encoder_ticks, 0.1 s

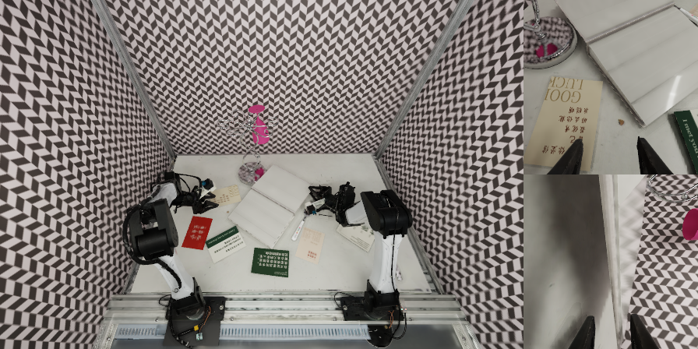R joints 5 125 49 56 -36 -101, 476 -163 32, 71 65 -29, 23 17 96, 27. L joints 17 108 73 -48 53 82, 381 280 96, 29 -74 -60, -93 -37 0, 48. Camera -108 61 881, 63 1 -78, 0 -100 -1
2104,3469,2606,2690,1642,903,27,2239,3279,2880,1500,2651,2982,48

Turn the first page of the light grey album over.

2088,3444,2571,2719,1631,904,28,2284,3202,2766,1485,2680,3019,39
